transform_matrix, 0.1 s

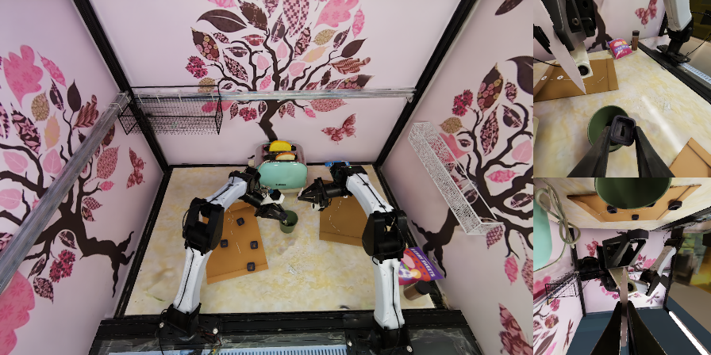R 421 -50 216, -19 97 -17, -98 -20 0, 9. L 390 25 133, -25 -86 -44, -96 29 -1, 31. Camera -85 39 907, 65 5 -76, 8 -100 0
right matrix: 0.037 -0.980 -0.194 0.421 -0.170 -0.198 0.965 -0.050 -0.985 -0.003 -0.174 0.216; gripper: 0.009
left matrix: -0.136 -0.958 -0.253 0.390 -0.416 0.287 -0.863 0.025 0.899 -0.012 -0.437 0.133; gripper: 0.031

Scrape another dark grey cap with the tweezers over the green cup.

right matrix: 0.045 -0.972 -0.230 0.412 -0.203 -0.235 0.951 -0.037 -0.978 0.004 -0.207 0.207; gripper: 0.000
left matrix: -0.122 -0.953 -0.279 0.396 -0.396 0.304 -0.867 0.011 0.910 0.005 -0.414 0.135; gripper: 0.020
